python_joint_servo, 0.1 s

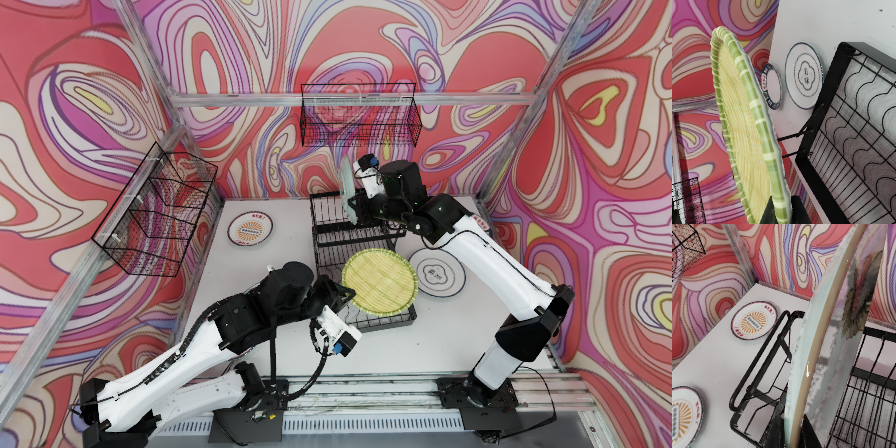R joints 41 99 111 -43 -1 13, 370 23 373, 64 58 -50, 57 -80 -20, 6. L joints -57 52 57 -34 7 93, 153 39 295, 39 -79 -48, -23 42 -88, 5. Camera -117 67 877, 63 0 -77, -1 -100 -1
right.servo_j([0.722, 1.719, 1.940, -0.743, -0.025, 0.220])
right.gripper.move(0.006)
left.servo_j([-0.989, 0.904, 0.991, -0.591, 0.114, 1.626])
left.gripper.move(0.005)

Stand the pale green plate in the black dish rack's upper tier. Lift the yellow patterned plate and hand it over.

right.servo_j([0.729, 1.629, 1.745, -0.567, -0.039, 0.241])
right.gripper.move(0.000)
left.gripper.move(0.000)
